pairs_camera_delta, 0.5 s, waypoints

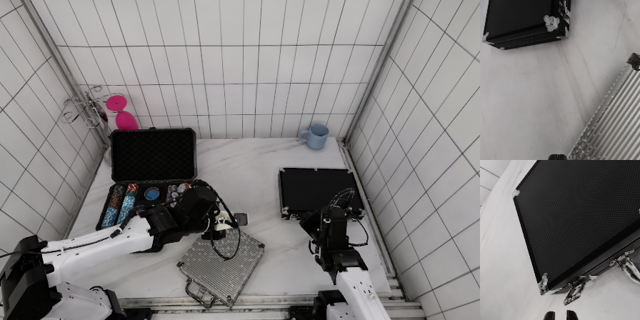R 223 183 830, -9 -23 97, 68 70 23, 8. L -31 176 767, 60 12 79, 5 98 -19, 0. Camera 881, -1 -65 -76

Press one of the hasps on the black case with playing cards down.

R: position x=-6 y=-7 z=-4 rotation rx=-0.1 ry=+4.0 rz=-12.9 | L: position x=+72 y=-60 z=+25 rotation rx=-10.6 ry=+9.9 rz=-6.6
